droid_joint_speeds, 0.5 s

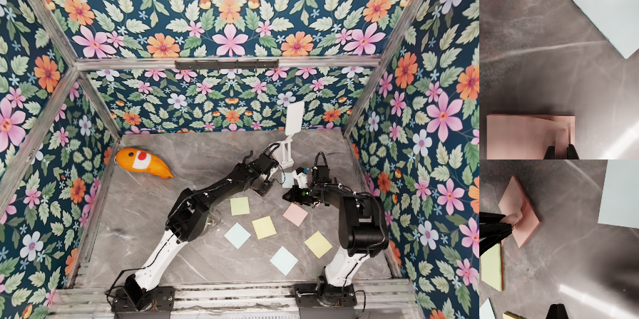R joints -2 103 51 -17 -40 8, 354 -211 43, 30 63 -72, 7 -76 -64, 0. L joints -47 145 125 -45 0 -2, 409 -123 39, 31 -30 -90, -71 -71 0, 8. Camera -111 -15 988, 57 -1 -82, -2 -100 0

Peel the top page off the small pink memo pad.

[0.00, 0.00, 0.00, 0.00, 0.00, 0.00, 1.00, 0.04, 0.01, 0.05, -0.05, 0.02, 0.02, 1.00]
